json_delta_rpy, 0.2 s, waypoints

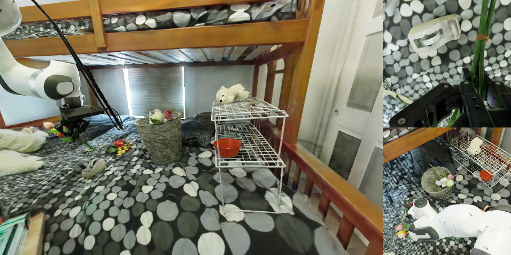R 252 484 214, -6 22 -97, -94 -34 -2, 15. Camera 241 -387 476, 61 73 -30, 76 -64 -1

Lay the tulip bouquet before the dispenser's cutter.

{"arm": {"position": {"x": -27.6, "y": 1.2, "z": -33.8}, "rotation": {"roll": 0.7, "pitch": -0.8, "yaw": 7.0}, "grip": 0.00}}
